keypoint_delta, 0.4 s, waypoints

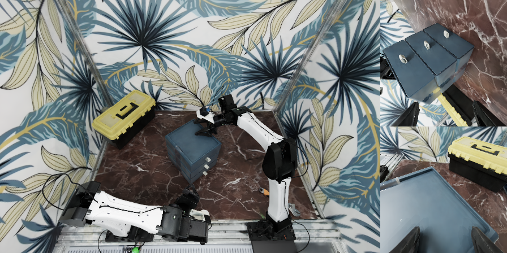R 42 659 525, -90 44 -4, -7 -5 100, 68. L -3 713 231, 18 52 83, -51 78 -37, 66. Camera 894, 1 78 63, 100 -1 0

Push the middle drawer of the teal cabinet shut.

R497511499505504492506514501 L483485490500497505499486505
